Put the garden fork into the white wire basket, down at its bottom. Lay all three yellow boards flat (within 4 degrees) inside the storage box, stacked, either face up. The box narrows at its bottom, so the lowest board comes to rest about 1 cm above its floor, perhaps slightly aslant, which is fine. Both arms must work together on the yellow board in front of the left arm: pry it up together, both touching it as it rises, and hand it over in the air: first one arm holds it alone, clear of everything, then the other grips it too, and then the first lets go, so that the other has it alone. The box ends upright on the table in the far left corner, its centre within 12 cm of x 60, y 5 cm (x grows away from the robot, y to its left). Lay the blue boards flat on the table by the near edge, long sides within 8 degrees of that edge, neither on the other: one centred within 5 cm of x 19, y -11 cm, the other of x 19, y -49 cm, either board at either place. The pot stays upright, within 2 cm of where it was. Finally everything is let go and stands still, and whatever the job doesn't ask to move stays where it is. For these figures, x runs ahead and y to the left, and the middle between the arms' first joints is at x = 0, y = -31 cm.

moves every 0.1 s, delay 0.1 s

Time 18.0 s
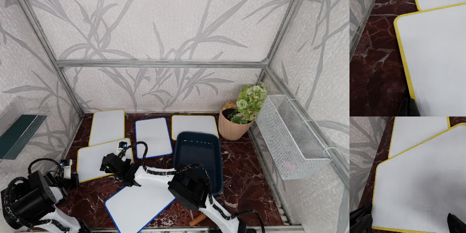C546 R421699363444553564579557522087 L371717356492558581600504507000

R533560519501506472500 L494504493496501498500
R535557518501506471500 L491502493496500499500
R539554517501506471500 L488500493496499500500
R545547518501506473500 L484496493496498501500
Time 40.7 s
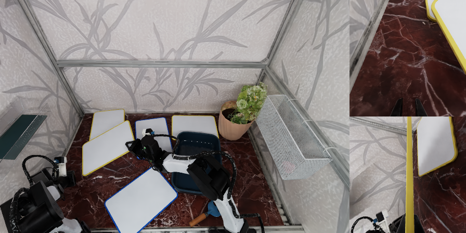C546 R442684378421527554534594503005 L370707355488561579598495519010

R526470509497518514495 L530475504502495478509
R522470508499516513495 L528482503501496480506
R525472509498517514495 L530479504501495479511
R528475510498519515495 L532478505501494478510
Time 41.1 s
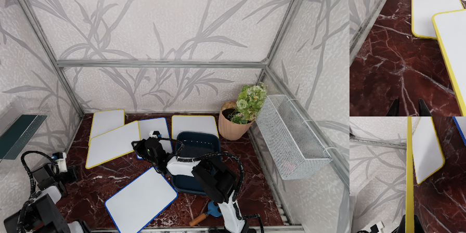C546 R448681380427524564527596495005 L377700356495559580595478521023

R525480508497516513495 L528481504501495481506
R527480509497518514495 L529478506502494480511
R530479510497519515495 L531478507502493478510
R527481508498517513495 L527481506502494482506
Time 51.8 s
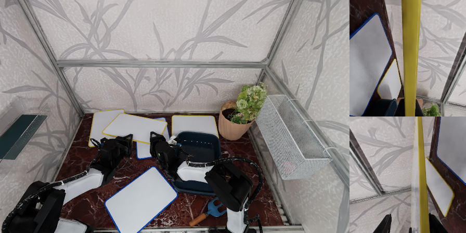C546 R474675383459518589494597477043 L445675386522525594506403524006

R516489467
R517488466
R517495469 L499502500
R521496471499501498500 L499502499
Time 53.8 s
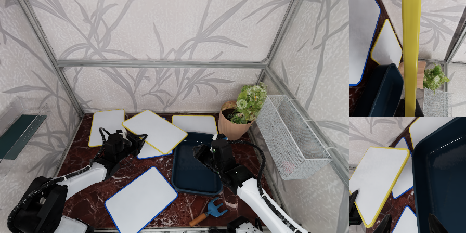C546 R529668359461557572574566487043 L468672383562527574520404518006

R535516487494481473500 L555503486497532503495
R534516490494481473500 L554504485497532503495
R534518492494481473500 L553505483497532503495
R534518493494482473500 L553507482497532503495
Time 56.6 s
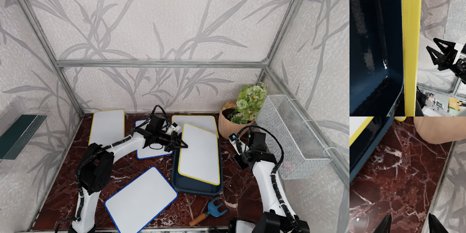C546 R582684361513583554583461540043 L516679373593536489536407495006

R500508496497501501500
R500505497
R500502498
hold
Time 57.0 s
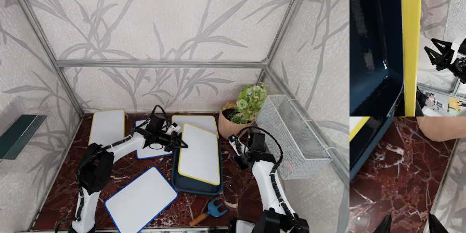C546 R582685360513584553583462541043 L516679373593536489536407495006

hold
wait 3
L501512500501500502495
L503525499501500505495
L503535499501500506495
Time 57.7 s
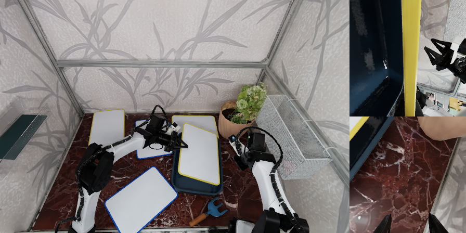C546 R582686360513584552583463541043 L516680373592537488536407494006

L504542498501500506495
L503542498500499504495
L501541499501499503495
L501535499500499504514
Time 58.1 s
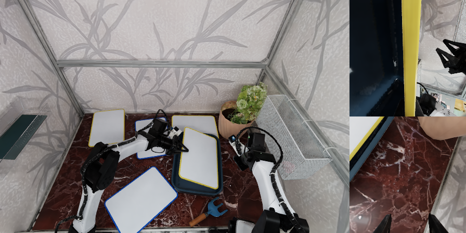C546 R582686360513585552584463540043 L517690373591540488540408494006

L502528499501499506500
L502517498501499508511
L503512498501498511500
L502510499500498513513
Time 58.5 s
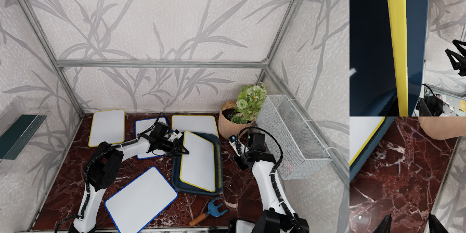C546 R582686360513585552584463540043 L518693373590543488542410491018

L501511498500497515513
L499515497498497516520
L497518497497497517513
L496521497499495519518
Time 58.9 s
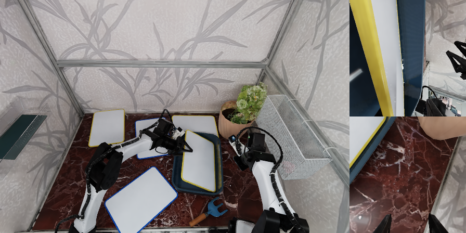C546 R582686360513585552584463540043 L521690373586550490549413489043

L495523496501493521511
L495525495505490524514
L495525495507488526509
L493523496510486527513
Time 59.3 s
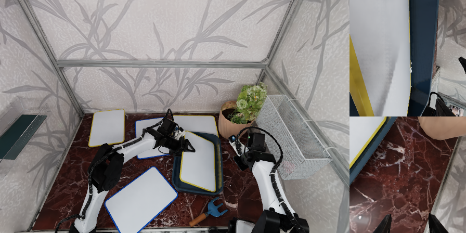C546 R582686360513585552584463540043 L522694373577563498563423488062

L489519498512485527508
L483514500513485527500
L478509503514485527500
L474502504512488523500
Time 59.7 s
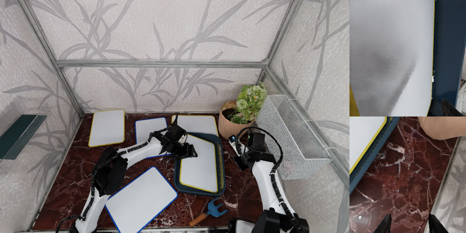C546 R582686360513585552584463540043 L522701371560579512580441486069

L472497505509490520500
L471490505506492516500
L472485504505494514500
L472480502504496511500
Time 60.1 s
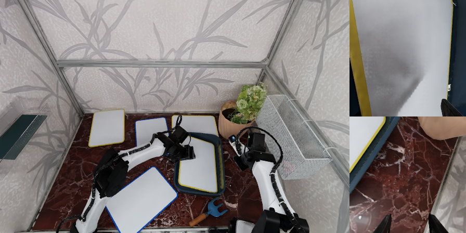C546 R582686360513585552584463540043 L519702372549585519587453487069

L473477501503497508500
L472474500503497508500
L471472501503497509500
L474477502502497508500
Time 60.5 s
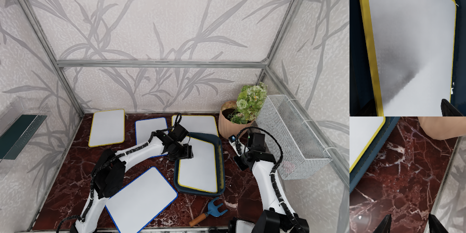C546 R582686360513585552584463540043 L516698372546587520589456486069

L477483502502497507500
L478492500501496507500
L479497499500496508500
L480498499500496507500
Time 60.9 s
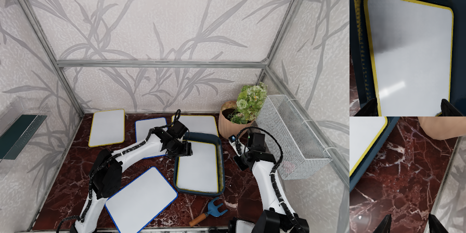C546 R582686360513585552584463540043 L515694372545587521589457485069

L481497499500496507500
L484497500500497505500
L488497500500497504500
L493500500
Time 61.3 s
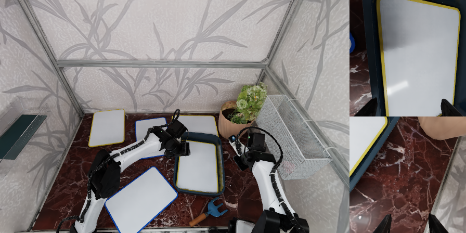C546 R582686360513585552584463540043 L511692373541588523591461487069

L497503499
L499504498
L501503499
L501503499
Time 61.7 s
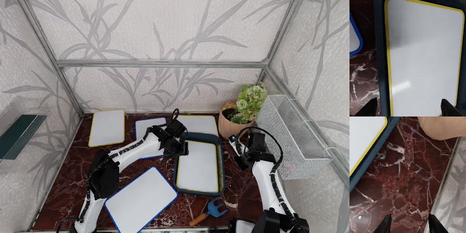C546 R582686360513584552584463540043 L510692372539589523592463488069

L501503499
L501503499
L501503499
L501502499
L501502499
L502501500
hold
L502500500
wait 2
L515501498500500501500
L527503496501500503500
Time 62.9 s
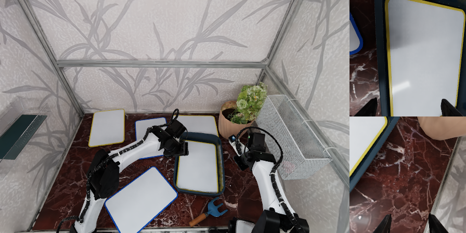C546 R582686360513584552584463540043 L510693372539589523592463488069

L535506497501499505500
L535517493500499508500
L522529493498498511500
L510535496497497513500
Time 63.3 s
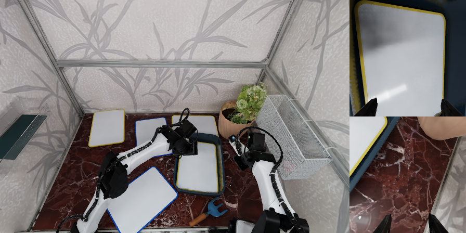C546 R582686360513584552584463540043 L522690372540588526592462486069

L501538498498497513500
L496540500499498512500
L493541500499498512500
L494542501500498511500
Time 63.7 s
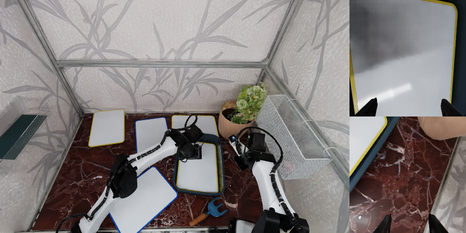C546 R582686360513584552584463540043 L525698371533591525594469487069

L495544500500499510500
L497543499500500509500
L498540499500500507500
L499537500500500505500
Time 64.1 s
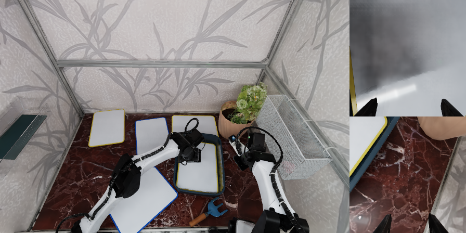C546 R582686360513584552584463540043 L524707371527593526596475488069

L498537500500500505500
L499536500500500504500
L499535500500500504500
L498537500499500504500
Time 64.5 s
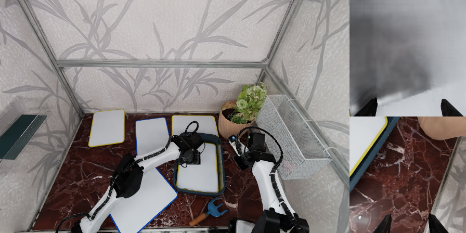C546 R582686360513584552584463540043 L524711372527593526596475488069

L497535499499500505500
L495535498498500505500
L494527496497500506500
L492519495497500505500
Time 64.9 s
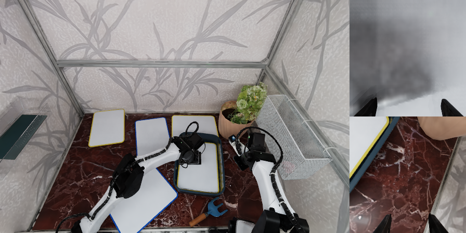C546 R582686360513584552584463540043 L526712373529591528596474488069

L492501495496500504500
L491484494496500502500
L492468493496500501500
L495451495497500498500
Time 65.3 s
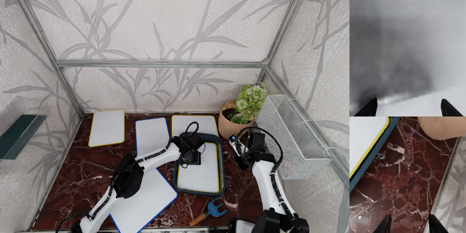C546 R582686360513584552584463540043 L525711371527593525596475488069

L496438498499500495500
L494434498499500494500
L491452497498500497500
L491471498
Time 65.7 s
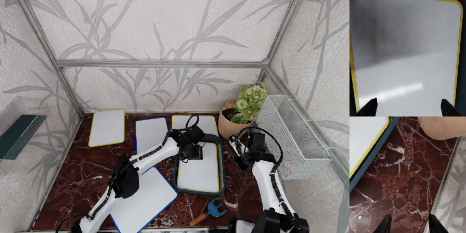C546 R582686360513584552584463540043 L526693371534590526594468487069

L490489496497500502500
L491498496497500503500
L493498498
L495497500
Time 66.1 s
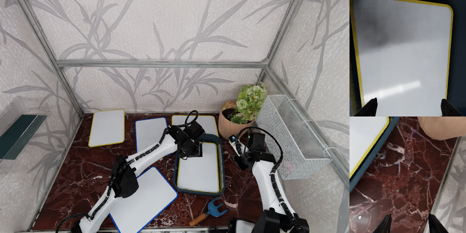C546 R582686360513584552584463540043 L525691370533591524594469488069

L496497501
L497498502
L499498501
L500498501
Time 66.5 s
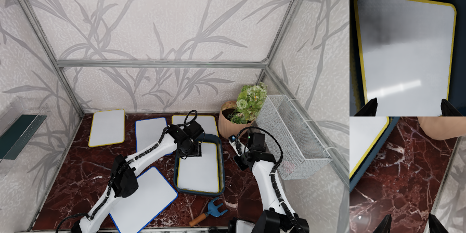C546 R582686360513584552584463540043 L524691370532592524595470489069

hold
hold
hold
L486499504501504502500
L472498508502508504500
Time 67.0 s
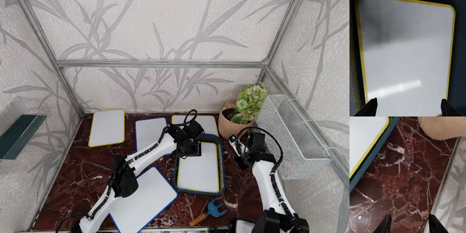C546 R582686360513584552584463540043 L523691371532592524595470488069

L460496512503511506500
L457492516504513506500
L459491516505515505500
L461496511505517506500
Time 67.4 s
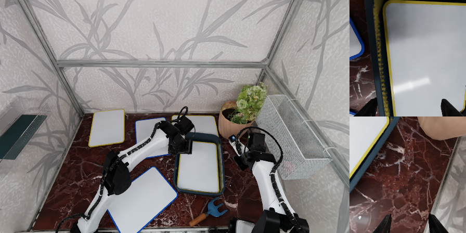C546 R582686360513584552584463540043 L511690375528593522595476482069

L460501509504518507500
L460502510504518506500
L461502511504518506500
L460502512504518506500
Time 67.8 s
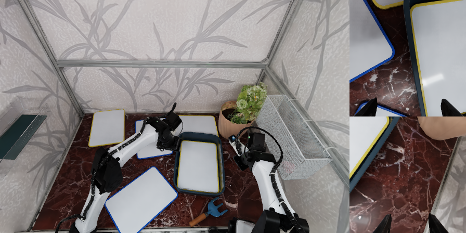C546 R582686360513584552584463540043 L495691379523595520593484468069

L461503512504518506500
L461504510504518506500
L460505510504518507500
L460504510504518507500
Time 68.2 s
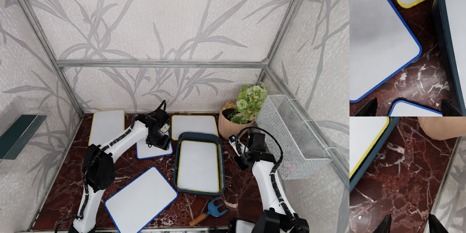C546 R582686360513584552584463540043 L481692383519596519589491455069

L461504511504518506500
L459505511504518507500
L458506511504518507500
L459506510504518507500
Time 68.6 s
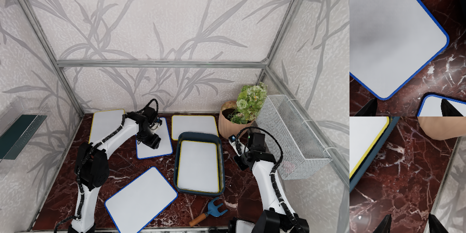C546 R582686360513584552584463540043 L468694387516597518582497443069

L459506511504518507505
L459506511504518508505
L459506511504518508500
L459507511503518508500
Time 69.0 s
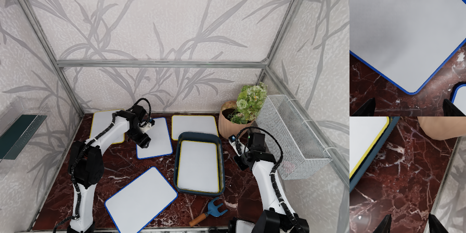C546 R582686360513584552584463540043 L454696391513597518574503433074

L458507511503518508500
L458508511503518508500
L458511510503518509500
L458513510502518509500
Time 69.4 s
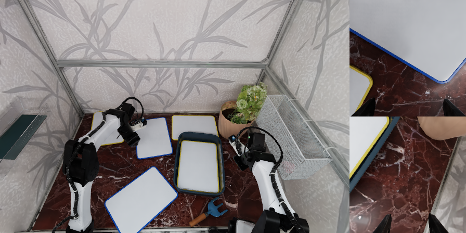C546 R582686360513584552584463540043 L440697396508598520564510424074

L459514510502518509500
L459516511502518509500
L458519511501518509500
L459523510500517509500
